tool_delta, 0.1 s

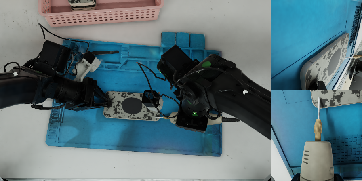R 132 789 199, 3 100 -5, 23 4 97, 35. L -73 838 253, 80 60 -7, 60 -80 -5, 0. Camera 859, 0 95 32, 100 0 0

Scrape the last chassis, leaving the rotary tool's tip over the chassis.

R489497487496511498465 L499495501503501499500
